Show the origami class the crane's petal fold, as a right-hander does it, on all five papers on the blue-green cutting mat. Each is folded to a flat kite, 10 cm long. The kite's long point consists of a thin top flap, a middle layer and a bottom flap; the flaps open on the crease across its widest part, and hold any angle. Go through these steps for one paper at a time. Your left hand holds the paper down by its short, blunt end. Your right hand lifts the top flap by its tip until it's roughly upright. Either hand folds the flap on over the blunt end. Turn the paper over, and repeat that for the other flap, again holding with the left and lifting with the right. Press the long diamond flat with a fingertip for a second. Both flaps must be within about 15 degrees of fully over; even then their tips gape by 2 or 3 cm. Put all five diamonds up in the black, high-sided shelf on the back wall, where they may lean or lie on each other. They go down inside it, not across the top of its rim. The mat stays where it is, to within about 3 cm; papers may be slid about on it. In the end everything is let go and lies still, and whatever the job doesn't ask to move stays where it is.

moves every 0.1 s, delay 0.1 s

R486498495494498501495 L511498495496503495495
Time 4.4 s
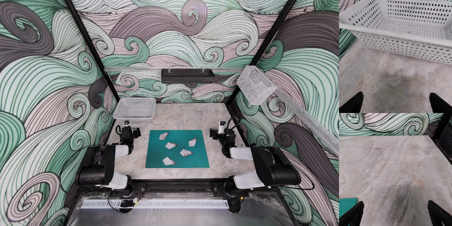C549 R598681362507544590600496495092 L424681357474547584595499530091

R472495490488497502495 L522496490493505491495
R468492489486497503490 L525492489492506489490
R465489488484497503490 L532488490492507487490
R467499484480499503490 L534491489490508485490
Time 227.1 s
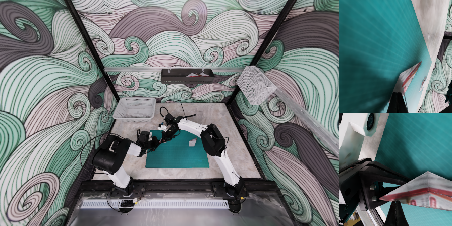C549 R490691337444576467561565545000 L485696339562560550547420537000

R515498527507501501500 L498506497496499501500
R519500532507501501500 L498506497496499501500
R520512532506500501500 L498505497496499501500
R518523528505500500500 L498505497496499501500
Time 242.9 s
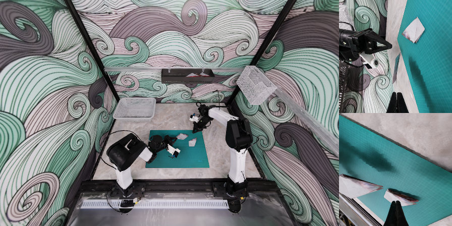C549 R552687356458589480582546534000 L512676343581526552482596480001

R496509499500498500500 L500501501
R492518497500497500500 L500503501
R489526495500496500500 L500504501
R486534493500494499500 L500506500
R486530492499495499500 L500506500
R488521494500497500500 L500507500
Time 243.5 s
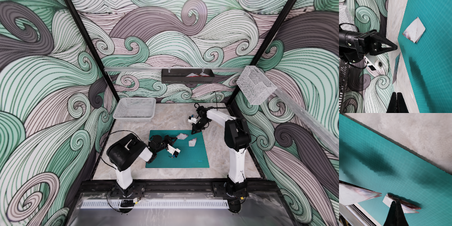C549 R549691355459589479581546537000 L512676343581526552482596480001

R488512495 L499508500
R487509494 L499508500
R484506492 L499507500
R483505491 L499507500
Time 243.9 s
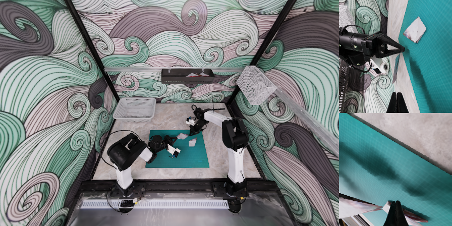C549 R546695354460589479580545539000 L512676343581525552482597481001

R487503494 L499507499
R492501497 L500504499
R493499497 L499508499
R493499496 L498512499
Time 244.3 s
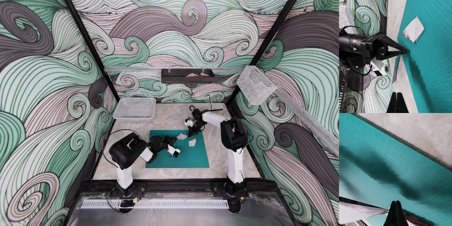C549 R544696353461590479581544539000 L512677343581525552483597481001

R493499496 L497515498
R492497495 L497517497
R492495496499500503500 L497515497
R492494496499499503500 L498514497
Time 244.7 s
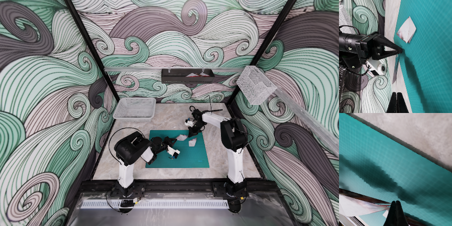C549 R545697353462590479582543538000 L512682343581526552482596480001

R499494501499499503500 L499508498
R505494505500499503500
R510494507499499503500
R513495509499499503500
